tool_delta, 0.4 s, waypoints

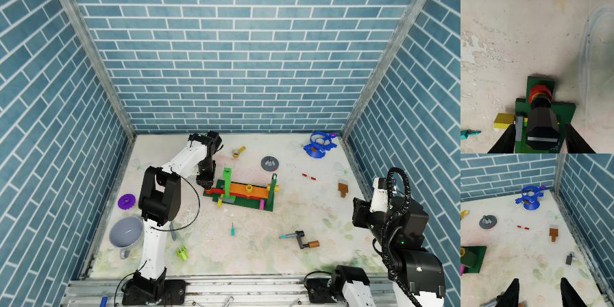R 401 611 319, 16 52 84, 98 -1 -19, 42. L -90 813 516, 0 100 0, 6 0 100, 51. Camera 903, 1 77 64, 100 -1 0

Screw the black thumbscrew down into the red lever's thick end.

R500500500500500500501 L501501507500500499499
